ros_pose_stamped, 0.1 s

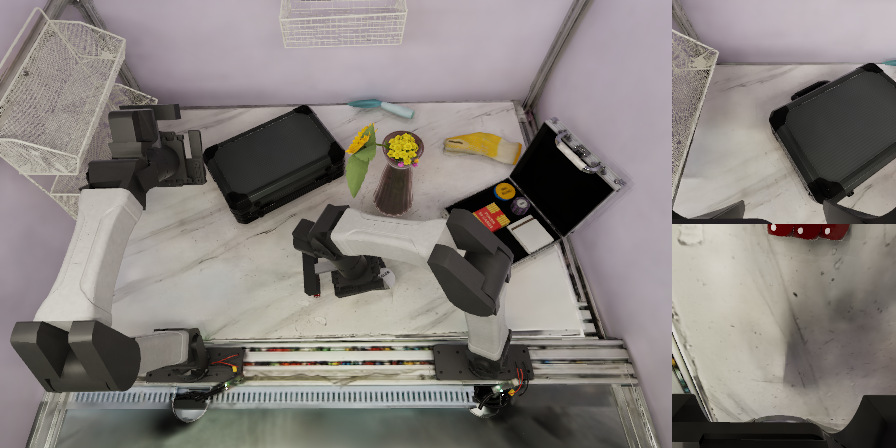R 171 -104 70, 1 -29 -96, 100 9 -2, 46. L 339 308 230, 74 2 -67, 2 -100 -1, 74. Camera -144 -16 887, 48 2 -88, -1 -100 -2
right_pose: {position: {x: 0.1705, y: -0.1039, z: 0.0702}, orientation: {x: 0.666, y: 0.731, z: -0.107, w: 0.103}}
right_gripper: {position: 0.0457}
left_pose: {position: {x: 0.3393, y: 0.3079, z: 0.2304}, orientation: {x: -0.914, y: -0.006, z: -0.406, w: 0.009}}
left_gripper: {position: 0.0740}

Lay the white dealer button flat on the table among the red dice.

right_pose: {position: {x: 0.1695, y: -0.0635, z: 0.0715}, orientation: {x: 0.678, y: 0.719, z: -0.109, w: 0.107}}
right_gripper: {position: 0.0403}
left_pose: {position: {x: 0.3393, y: 0.3081, z: 0.2303}, orientation: {x: -0.914, y: -0.007, z: -0.406, w: 0.009}}
